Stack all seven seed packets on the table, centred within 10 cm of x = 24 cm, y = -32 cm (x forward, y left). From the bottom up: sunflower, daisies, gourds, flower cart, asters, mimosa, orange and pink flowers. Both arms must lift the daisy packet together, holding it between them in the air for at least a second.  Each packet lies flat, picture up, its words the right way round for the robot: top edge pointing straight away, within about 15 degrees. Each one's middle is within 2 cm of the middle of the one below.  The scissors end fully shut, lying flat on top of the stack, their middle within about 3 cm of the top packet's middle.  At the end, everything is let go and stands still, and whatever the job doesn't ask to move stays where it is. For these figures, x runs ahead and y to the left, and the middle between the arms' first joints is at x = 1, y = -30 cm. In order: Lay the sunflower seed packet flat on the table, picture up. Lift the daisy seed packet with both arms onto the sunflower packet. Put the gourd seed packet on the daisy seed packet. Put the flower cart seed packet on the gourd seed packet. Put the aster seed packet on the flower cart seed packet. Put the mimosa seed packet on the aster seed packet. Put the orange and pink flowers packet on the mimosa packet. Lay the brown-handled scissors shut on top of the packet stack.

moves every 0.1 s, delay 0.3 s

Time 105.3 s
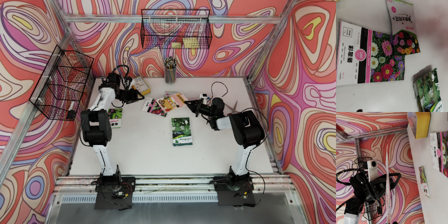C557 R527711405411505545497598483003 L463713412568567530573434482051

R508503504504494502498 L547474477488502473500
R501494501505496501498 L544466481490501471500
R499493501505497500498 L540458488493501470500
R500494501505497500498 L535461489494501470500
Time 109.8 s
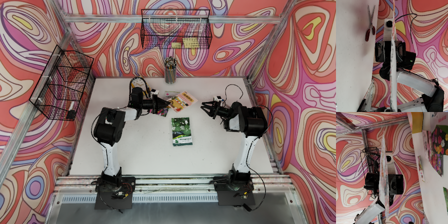C557 R551717403407497535491598484030 L504710401598512513510402515003

R489490492514493478505 L502499479503473504498
R486498492512493476506 L502493473506471503498
R482504488510493475500 L501493472507470503498
R485505486506494479500 L496493485506476501498
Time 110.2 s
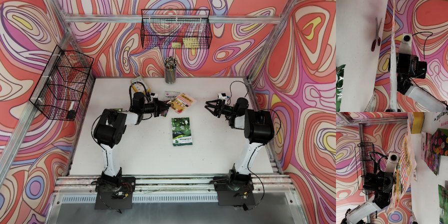C557 R555712402406503534502600496037 L506716399595517527512403519003

R486501485508494479500 L493496486505476501498
R488499485508495479500 L493498483505474502498
R490499487506496483500 L492499480504476502498
R491496488506496484500 L498498475503481501498
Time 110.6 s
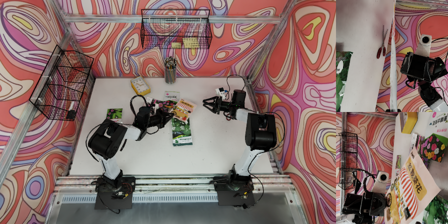C557 R552710402407518531521597509042 L510717387586521546513403519003

R492494490507496485500 L497498477503483501498
R491491492508496485500 L496502473502483502498
R492490492507497488500 L496501476502486501498
R493489493507497488500 L495500481502485501498
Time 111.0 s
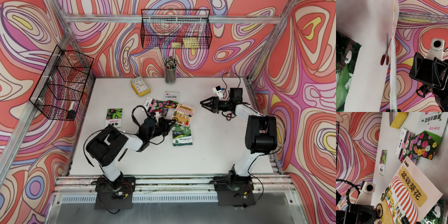C557 R549710400409531529537591517042 L512720378577523560513403520003

R495490493507497489500 L493500486503485501498
R495489494507497489500 L492500487502485501498
R495489494506498490500 L492500487502487501498
R496489494505498492500 L490500491502488501498
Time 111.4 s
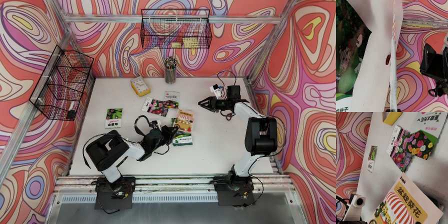C557 R547710399413540529547585525042 L515722368570525567514403521003

R497489494504498494500 L488500495501489501498
R497489495505498493500 L488501496501489501498
R497489495506497492500 L489502496501488502498
R495488494507497491500 L491503494501487503498
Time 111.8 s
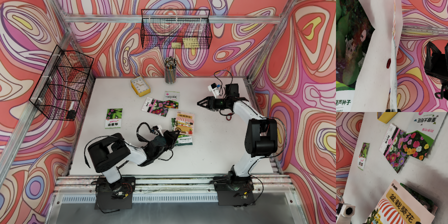C557 R545709399416546529554578530042 L517723363564525573514403521003

R496487494507497490500 L491505494500486504498
R497488494507497490500 L491506496500486504498
R498488495505498493500 L490507501499489504498
R499490495503499496500 L489508503499492504498
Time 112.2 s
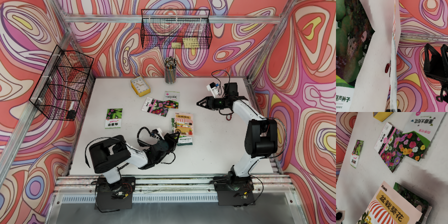C557 R545709399420551530559573535042 L517722360557524579512403521003

R499491495 L489507504499495504498
R498490494 L492507502499496504498
R497490494 L493507502499497504498
R497490495 L494507501499498504498
